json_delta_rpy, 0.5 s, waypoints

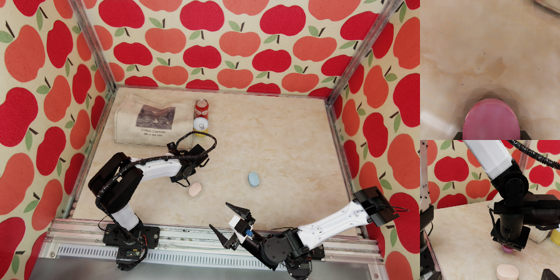R 27 -14 223, 59 81 -2, 81 -58 13, 77. L 261 159 25, 38 20 -90, 49 -87 1, 41. Camera -182 24 974, 54 1 -84, 6 -100 2

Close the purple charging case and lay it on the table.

{"right": {"position": {"x": 0.0, "y": 0.1, "z": 2.2}, "rotation": {"roll": 0.4, "pitch": 0.2, "yaw": 0.0}}, "left": {"position": {"x": -1.4, "y": 1.8, "z": -0.4}, "rotation": {"roll": 0.4, "pitch": 0.5, "yaw": 0.1}, "grip": 0.69}}
